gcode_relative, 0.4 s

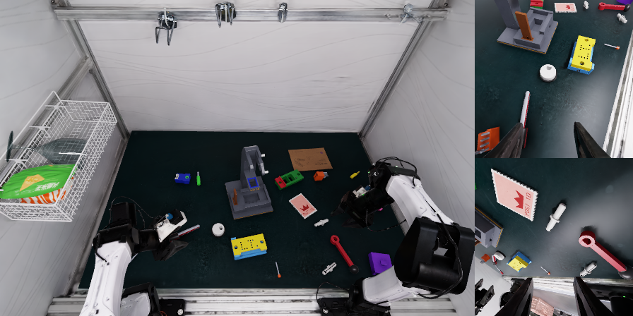R 247 -292 120, 1 45 -89, -58 -72 -37, 44. L 189 224 122, 36 -67 -65, -88 -48 1, 59. Camera -121 56 877, 64 -1 -77, -1 -100 1

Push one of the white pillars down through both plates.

T1 G91 G1 X21.6 Y-11.1 Z-16.8 A-4.4 B9.2 C-12.2 S43.6
T2 G91 G1 X0.0 Y0.0 Z0.0 A0.0 B0.0 C0.0 S59.6
